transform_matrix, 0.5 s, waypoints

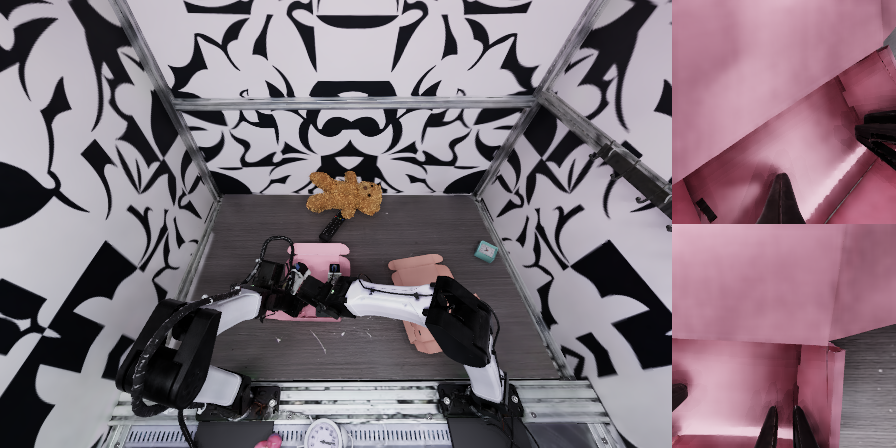R 249 67 26, 37 4 -93, -1 -100 -4, 13. L 260 154 16, 23 -56 -80, -53 -76 38, 0. Camera -48 65 802, 62 -1 -78, -1 -100 0
right matrix: 0.931 -0.008 0.365 0.249 -0.023 -0.999 0.036 0.067 0.365 -0.042 -0.930 0.026; gripper: 0.013
left matrix: 0.819 -0.526 0.230 0.260 -0.332 -0.761 -0.557 0.154 0.468 0.380 -0.798 0.016; gripper: 0.000

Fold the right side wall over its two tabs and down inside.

right matrix: 0.932 -0.018 0.361 0.246 -0.008 -1.000 -0.029 0.050 0.361 0.024 -0.932 0.028; gripper: 0.005
left matrix: 0.842 -0.505 0.187 0.248 -0.344 -0.771 -0.536 0.158 0.415 0.387 -0.823 0.008
